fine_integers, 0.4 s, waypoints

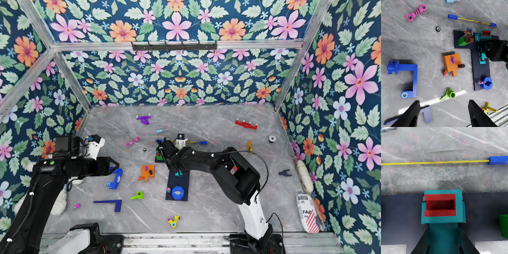R 362 -13 40, 59 -4 -81, -8 -100 -1, 33. L 246 256 184, 45 -39 -80, -14 -92 37, 61. Camera -119 -67 883, 62 1 -78, 0 -100 -1
36160,-1311,3990,29704,-1154,9659,3348,24610,25551,18363,26493,-639,6775,6114

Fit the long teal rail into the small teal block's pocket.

35501,-1230,3810,29722,-1154,9628,2274,24624,25552,18359,26500,-637,6776,6182
